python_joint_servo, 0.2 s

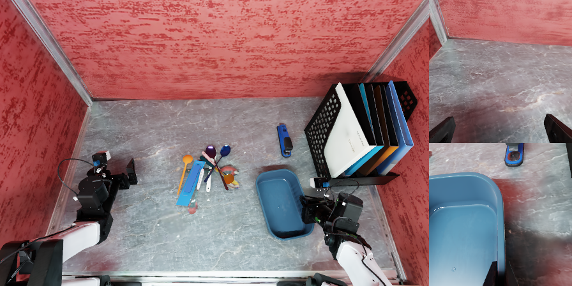R joints -18 69 18 2 -27 -14, 283 -320 54, 70 23 -68, 18 -97 -15, 5. L joints 3 88 20 48 2 -5, 389 313 107, 94 0 -34, 3 -100 8, 90. Camera 51 -7 871, 48 -1 -88, 0 -100 1
right.servo_j([-0.313, 1.197, 0.308, 0.042, -0.469, -0.245])
right.gripper.move(0.005)
left.servo_j([0.051, 1.541, 0.358, 0.836, 0.035, -0.092])
left.gripper.move(0.090)

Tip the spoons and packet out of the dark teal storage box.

right.servo_j([-0.311, 1.195, 0.312, 0.039, -0.462, -0.246])
right.gripper.move(0.000)
